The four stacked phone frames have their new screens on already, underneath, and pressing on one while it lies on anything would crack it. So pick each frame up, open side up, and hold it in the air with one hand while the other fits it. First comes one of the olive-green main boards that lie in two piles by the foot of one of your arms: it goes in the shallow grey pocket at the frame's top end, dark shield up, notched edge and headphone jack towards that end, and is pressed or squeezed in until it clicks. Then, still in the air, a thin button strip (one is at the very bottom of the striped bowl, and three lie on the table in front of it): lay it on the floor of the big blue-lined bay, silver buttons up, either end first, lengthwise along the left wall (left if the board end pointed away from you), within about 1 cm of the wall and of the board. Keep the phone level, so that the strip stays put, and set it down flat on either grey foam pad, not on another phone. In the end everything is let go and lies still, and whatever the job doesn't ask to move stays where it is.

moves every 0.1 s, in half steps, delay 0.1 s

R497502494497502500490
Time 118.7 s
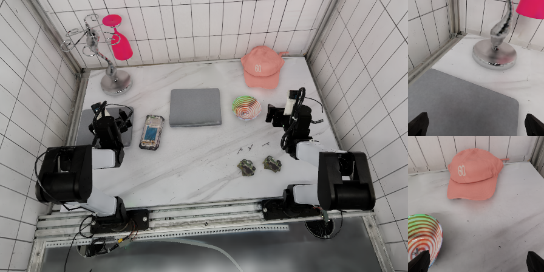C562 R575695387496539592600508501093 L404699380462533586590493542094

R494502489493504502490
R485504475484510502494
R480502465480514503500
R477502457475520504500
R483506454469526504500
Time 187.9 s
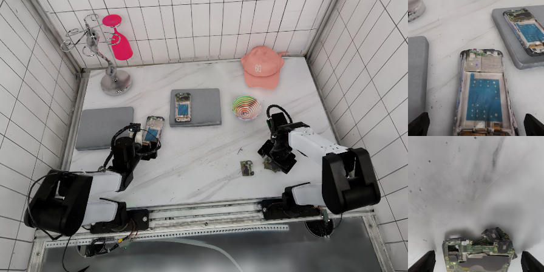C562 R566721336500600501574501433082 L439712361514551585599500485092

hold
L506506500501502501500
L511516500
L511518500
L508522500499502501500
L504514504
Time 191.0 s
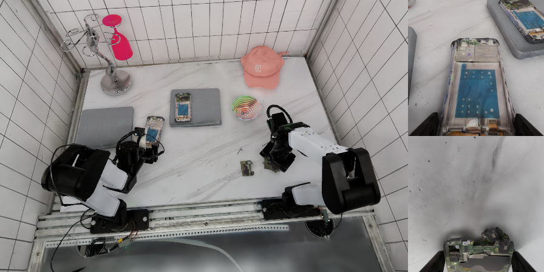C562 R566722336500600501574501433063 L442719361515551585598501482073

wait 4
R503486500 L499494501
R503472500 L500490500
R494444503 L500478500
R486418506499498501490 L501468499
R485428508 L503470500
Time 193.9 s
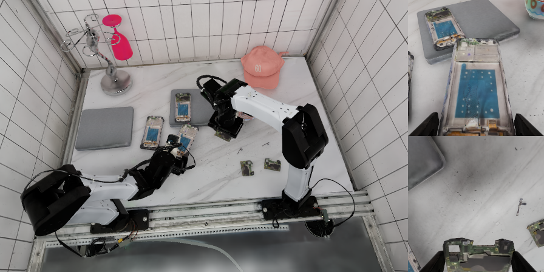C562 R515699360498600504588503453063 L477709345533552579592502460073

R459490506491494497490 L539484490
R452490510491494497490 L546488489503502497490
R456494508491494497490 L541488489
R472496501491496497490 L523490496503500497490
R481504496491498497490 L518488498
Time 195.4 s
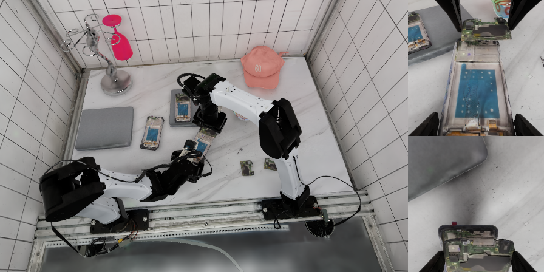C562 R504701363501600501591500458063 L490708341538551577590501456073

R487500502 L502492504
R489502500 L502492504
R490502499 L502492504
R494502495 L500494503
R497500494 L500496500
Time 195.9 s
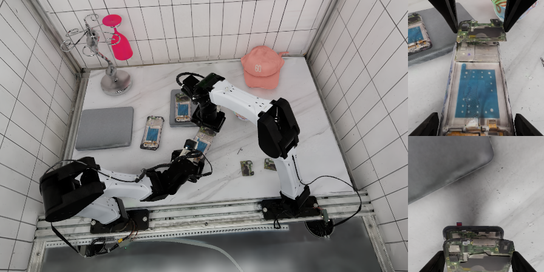C562 R503701364499600501591501458063 L490708341537551578590501456073

R500500494 L500496500
R503500497
L501496501
L501496501
L501496501
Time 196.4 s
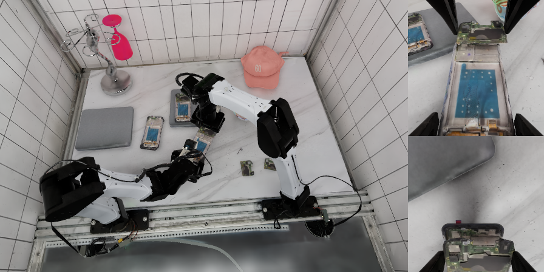C562 R502701364499600499591500458063 L490708341537551578590501457073

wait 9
R497502500
R494504497503500500490
R491508497
R490512496504498501490
R490514496
R491518495
R493514496504500501490
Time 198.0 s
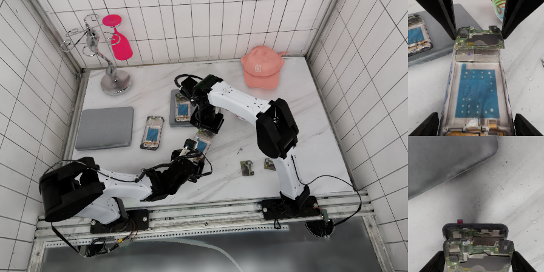C562 R501702363499600500591501458063 L490707341537551578590500457073

R494514497
R496510499
R497506500
hold
hold
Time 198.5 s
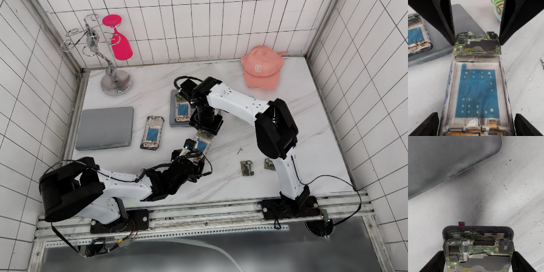C562 R501704363498600501591502458063 L490707341537551578590500457073

hold
hold
hold
hold
R500494503
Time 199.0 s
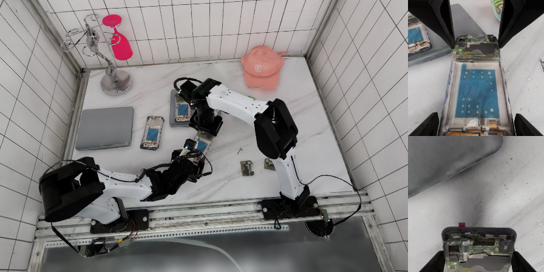C562 R500705362499600501591502458063 L491707341538551577590500456073

R502494504
R503494503
R503496500
R503498500
R503502500501500499490
R501502499
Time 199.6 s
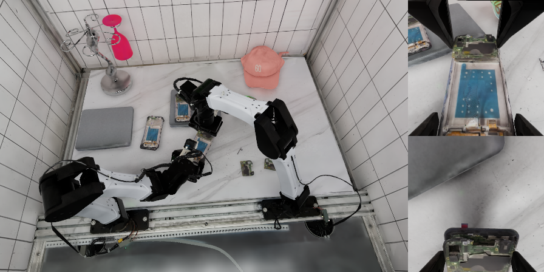C562 R500705363499600501591502458063 L491707341538551577590500456073

R501504499500498497490
R501508496
R501510496497498497490
R501514496
R503516494496498496490
R501518493494498495490
R501522493494498495490
R503526491493498493490
R504526493493498493490
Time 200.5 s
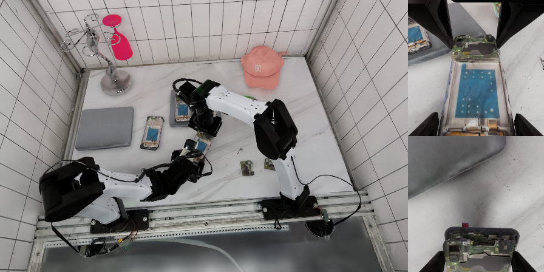C562 R500706362499600502591502459063 L491708341538551577590500456073

R504526493493498493490
R505524494493500493490
R505526494493500493490
R504524496493500493490
R505526494493500493490
R505522494493500493490
R500500500500500500490 L501496501
R500500500 L503492503
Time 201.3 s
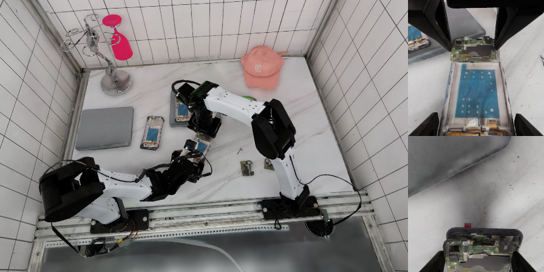C562 R499707362499600501591501459063 L490708340538552577590501456073

L502490504
L502492504
R501492501 L502492504
R501484501 L502492504
R504480501 L502492504
R507476504 L502492504
R511478505 L502494504
R516478507501502501490 L501496501
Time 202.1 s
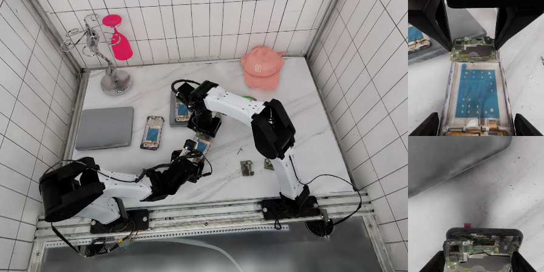C562 R499706362499600501591501459063 L490708341537551577590500456073

R516480504 L501496501
R516480504
R517480505
R517480505
R517480505
R517482505
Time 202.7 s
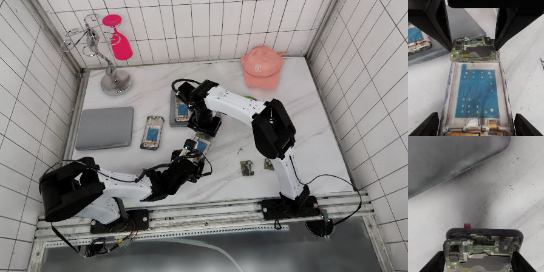C562 R499706362499600501591501459063 L490707341538551577590500456073

R516482504
R514484502
R511488500 L496504499
R508492497 L494508497
R506496497 L491512497497500506490
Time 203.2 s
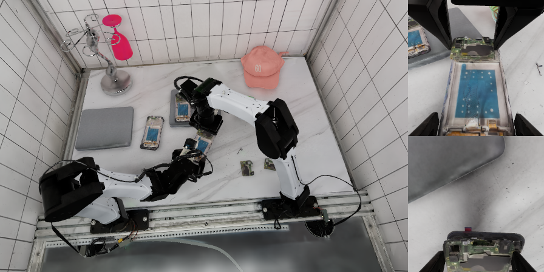C562 R501704363498600502591503458063 L492706341539549578590498456073

R504498496 L493512496497500506490
R503498497 L491512497497500506490
R503498497 L491512497497500506490
L491512497497500506490
L491512497
L491512497
L491512497
L493512499
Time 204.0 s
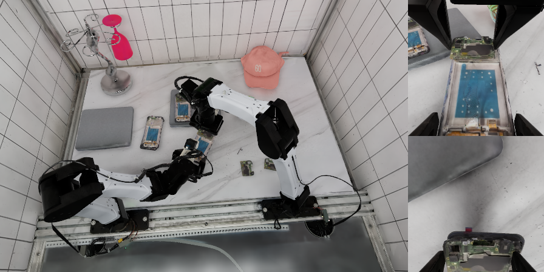C562 R501704363498600502591502459063 L492706341539549578589499455073

L493512499
L493512499
L494510497
L493512499
L494510497
L494510497
L494510497
R493500504 L506502497
R476496513506500511490 L518498492498508493490
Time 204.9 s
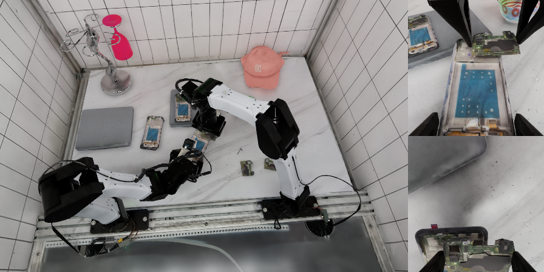C562 R504704361504600499591496459063 L488707342534551579591503459073

R475496515506502511490 L520496491498510493490
R476496513506502511490 L520496491498510493490
R479496511505500510490 L518496492498508493490
R482496508503500508490 L514496497498506496490
R487496505502500507490 L510498498
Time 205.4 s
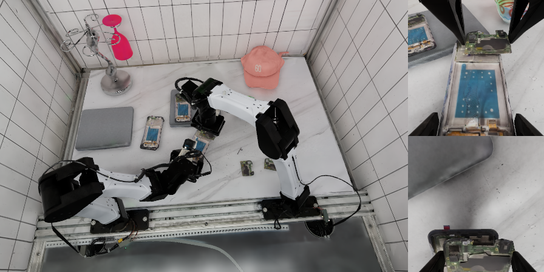C562 R503704363501600502591500459063 L489707341536551578590501457073

R492496500 L506498500
R494496500
R499496499
hold
hold
